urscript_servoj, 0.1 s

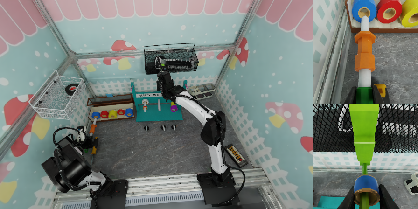R joints 34 121 119 -25 30 12, 549 -50 312, 92 -1 -39, 0 -100 3, 32. L joints 46 88 31 9 35 31, 300 482 59, 79 1 -62, 3 -100 3, 21. Camera -96 34 852, 64 -3 -77, -7 -100 -1
servoj([0.5860, 2.1113, 2.0835, -0.4279, 0.5298, 0.2130]) # right
rq_move(167) # right
servoj([0.7957, 1.5419, 0.5325, 0.1609, 0.6038, 0.5381]) # left
rq_move(198) # left

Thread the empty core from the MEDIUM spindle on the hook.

servoj([0.5834, 2.1233, 2.0864, -0.4140, 0.5229, 0.2029]) # right
rq_move(196) # right
servoj([0.7981, 1.5468, 0.5408, 0.1621, 0.6010, 0.5425]) # left
rq_move(255) # left
